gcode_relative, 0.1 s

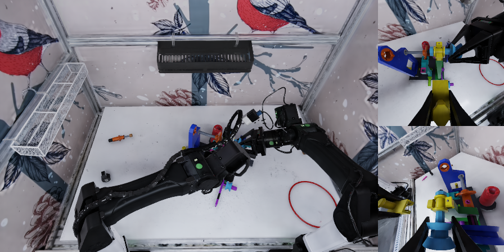R 327 -110 241, 13 89 -44, 86 -32 -39, 39. L 252 -42 260, 67 -29 -68, -40 -92 0, 26. Camera -126 71 876, 65 0 -76, -1 -100 0

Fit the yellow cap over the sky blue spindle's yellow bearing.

T1 G91 G1 X0.0 Y0.0 Z0.4 A0.0 B0.0 C0.0 S34.6
T2 G91 G1 X0.0 Y0.0 Z0.0 A0.0 B0.0 C0.0 S20.7
